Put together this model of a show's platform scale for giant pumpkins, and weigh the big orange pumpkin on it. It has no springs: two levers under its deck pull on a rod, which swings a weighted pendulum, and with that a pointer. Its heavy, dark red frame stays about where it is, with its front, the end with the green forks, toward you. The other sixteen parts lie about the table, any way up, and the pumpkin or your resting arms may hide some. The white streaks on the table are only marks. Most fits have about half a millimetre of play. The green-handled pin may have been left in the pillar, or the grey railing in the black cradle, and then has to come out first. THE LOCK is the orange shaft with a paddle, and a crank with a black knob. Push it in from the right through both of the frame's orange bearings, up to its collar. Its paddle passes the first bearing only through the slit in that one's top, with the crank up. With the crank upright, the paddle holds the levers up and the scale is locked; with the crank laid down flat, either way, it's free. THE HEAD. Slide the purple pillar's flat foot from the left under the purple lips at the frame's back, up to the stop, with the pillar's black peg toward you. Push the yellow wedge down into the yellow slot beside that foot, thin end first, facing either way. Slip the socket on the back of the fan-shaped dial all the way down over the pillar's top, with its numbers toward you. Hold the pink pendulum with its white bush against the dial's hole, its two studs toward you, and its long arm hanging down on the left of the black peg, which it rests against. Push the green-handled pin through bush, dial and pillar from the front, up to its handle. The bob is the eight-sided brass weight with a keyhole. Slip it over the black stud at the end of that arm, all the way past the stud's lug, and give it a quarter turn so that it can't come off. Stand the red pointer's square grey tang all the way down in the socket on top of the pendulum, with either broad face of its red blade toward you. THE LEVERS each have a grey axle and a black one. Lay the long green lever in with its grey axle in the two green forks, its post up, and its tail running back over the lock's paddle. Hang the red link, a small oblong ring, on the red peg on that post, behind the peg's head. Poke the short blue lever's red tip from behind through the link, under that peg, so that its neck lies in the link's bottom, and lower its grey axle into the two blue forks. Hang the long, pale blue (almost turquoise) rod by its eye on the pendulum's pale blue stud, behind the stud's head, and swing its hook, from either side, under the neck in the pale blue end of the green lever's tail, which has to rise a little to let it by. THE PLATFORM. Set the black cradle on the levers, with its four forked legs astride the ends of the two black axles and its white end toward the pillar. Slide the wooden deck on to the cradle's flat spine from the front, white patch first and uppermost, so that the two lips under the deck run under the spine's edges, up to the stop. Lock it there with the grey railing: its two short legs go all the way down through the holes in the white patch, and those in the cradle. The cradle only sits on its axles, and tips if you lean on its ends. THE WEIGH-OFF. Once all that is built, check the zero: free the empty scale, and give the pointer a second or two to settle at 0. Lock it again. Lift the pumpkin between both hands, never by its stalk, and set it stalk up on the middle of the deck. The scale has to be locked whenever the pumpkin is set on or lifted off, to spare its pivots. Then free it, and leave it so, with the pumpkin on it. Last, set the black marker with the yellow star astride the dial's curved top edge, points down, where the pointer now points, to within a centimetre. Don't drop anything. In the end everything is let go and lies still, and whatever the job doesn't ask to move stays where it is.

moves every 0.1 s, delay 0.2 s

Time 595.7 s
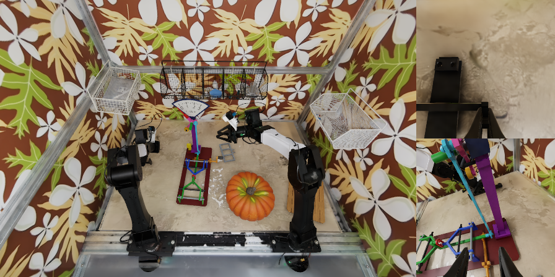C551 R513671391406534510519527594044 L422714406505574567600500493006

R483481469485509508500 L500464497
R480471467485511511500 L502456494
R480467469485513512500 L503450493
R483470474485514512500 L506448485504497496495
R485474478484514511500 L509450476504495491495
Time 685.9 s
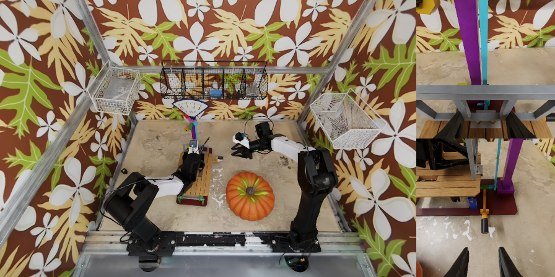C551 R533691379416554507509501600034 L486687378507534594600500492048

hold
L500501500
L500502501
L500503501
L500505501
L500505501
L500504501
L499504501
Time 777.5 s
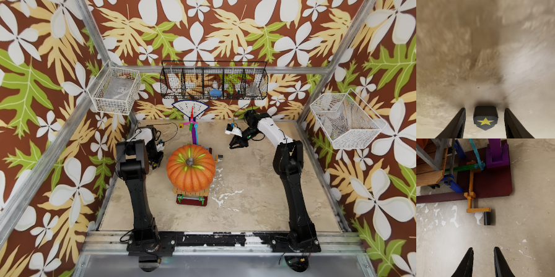C551 R533699393434573486507525597024 L425720373496599484596500473025

L500498500500500501476
L500498500500500501476
L500498500
L500498500
hold
L500498500
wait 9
R496497499505499500500 L500490500
R493493499509498501500 L500481500500501499490
R491485500516498501500 L500467496501501499490
R488468507524497503500 L500455495503502499490
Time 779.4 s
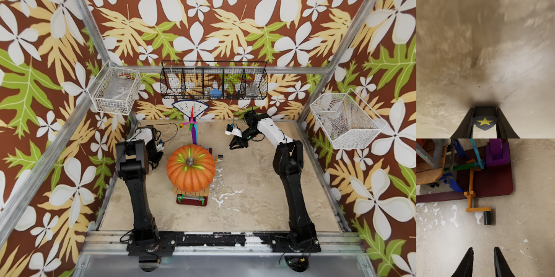C551 R534703391434574484507527596024 L425719373495598482596500473025

R486461510525497504500 L500456494504502499490
R484461513526497505500 L502451494505503500490
R486468511525497504500 L504451492505504500490
R488473509524497503500 L505449489505505500490
R487471510525497503500 L507446490505506499490
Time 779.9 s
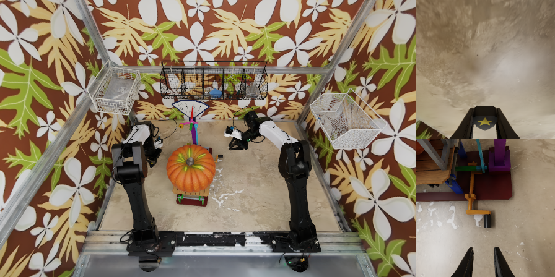C551 R531697390433575497505509600024 L425706370494599484596501472025

R486466511527497504500 L509445491506506499490
R486465511527496504500 L510450492506507499490
R486464511527496504500 L514451492508506501490
R486464512527496504500 L516451493511505502490
R487465510527496504500 L516449495514504503490
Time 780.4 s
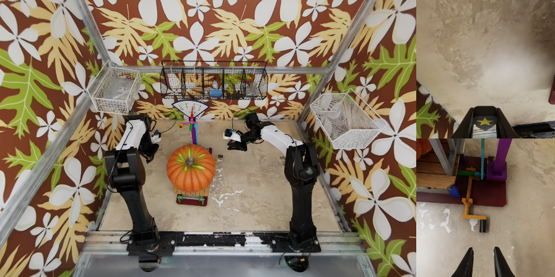C551 R529694390433573508503491600024 L427690366493599490595503469025

R487464510527496504500 L516448498517503504490
R486463509528496504500 L516449499519501504490
R486462510527497504500 L515453502519500504490
R486461509528497504500 L517453504520499503490
R486460510529497504500 L518453506520499503490
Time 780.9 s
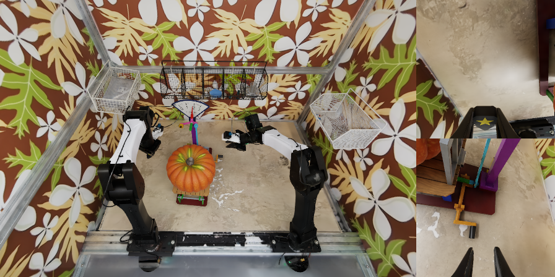C551 R526689390431569522499468595024 L434671363488599508593514465025

R487461509528497504500 L517455508520499503490
R486459510528497504500 L518453509522499502490
R486458509529497504500 L519452509523498501490
R487458508527497504500 L518454511523498501490
R487457507528497505500 L520452515525498500490
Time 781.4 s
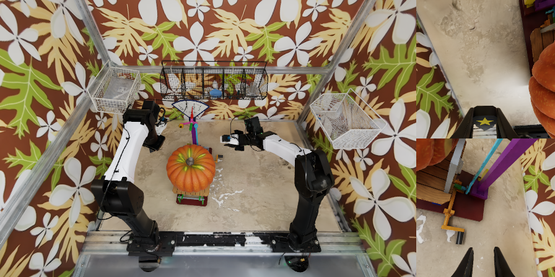C551 R523684390429561534496448585024 L441657362484595526591524468025

R487455508529497505500 L521450517527498499490
R488457507528497505500 L519454517525498498490
R487455507529497505500 L520451519527498497490
R487453506530497505500 L522449520528498496490
R488455505528498505500 L520452519526498496490
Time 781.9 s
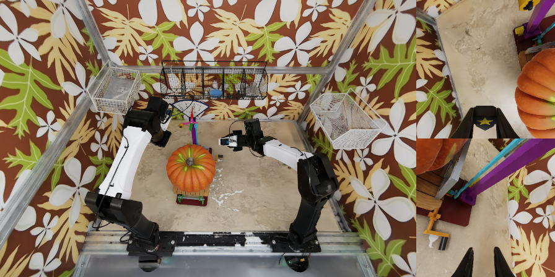C551 R520679390426552543494431572024 L449645364483587546591532473025

R488452504529497505500 L523450520528498494490
R488450504531497506500 L523447521530497493490
R489453504528498505500 L521451520527498494490
R489451503529498506500 L522449521529498492490
R488449502531498506500 L523447523530497491490
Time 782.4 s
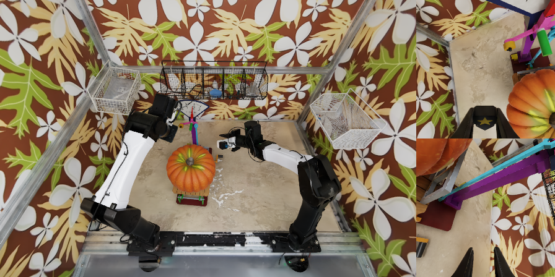C551 R517673391423540551493416554024 L459634367486575565592535480025

R490452501527498506500 L520452520527498491490
R490450500529498506500 L522451520528498489490
R489446500532498506500 L524451522529497488490
R488445499535497506500 L529450524532498486490
R487444498536497507500 L530448526533498484490
